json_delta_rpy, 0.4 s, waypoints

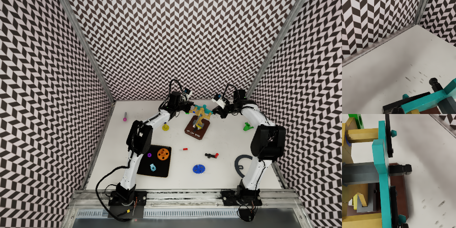R 480 -219 165, 44 60 -67, 82 -58 1, 0. L 533 -75 182, 54 -77 -35, -76 -62 21, 0. Camera -120 56 881, 63 1 -78, 0 -100 -2

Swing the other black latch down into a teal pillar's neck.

{"right": {"position": {"x": -8.7, "y": -8.3, "z": -5.7}, "rotation": {"roll": -0.9, "pitch": 1.8, "yaw": -0.4}}}
